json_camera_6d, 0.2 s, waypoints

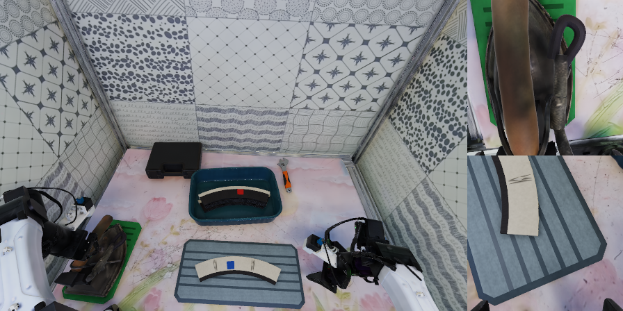R 237 323 671, -58 37 73, 41 -64 65, 79. L -418 253 620, 2 55 84, 99 12 -10, 78. Camera 820, 2 -69 -72
{"right": {"position": [0.237, 0.323, 0.671], "rotation": [-0.705, -0.675, -0.219, 0.413, -0.641, 0.647], "gripper": 0.079}, "left": {"position": [-0.418, 0.253, 0.620], "rotation": [0.153, -0.829, 0.539, 0.988, 0.118, -0.100], "gripper": 0.078}}

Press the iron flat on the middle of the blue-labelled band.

{"right": {"position": [0.237, 0.323, 0.671], "rotation": [-0.705, -0.675, -0.219, 0.413, -0.641, 0.647], "gripper": 0.079}, "left": {"position": [-0.429, 0.244, 0.619], "rotation": [0.146, -0.850, 0.506, 0.989, 0.113, -0.096], "gripper": 0.078}}
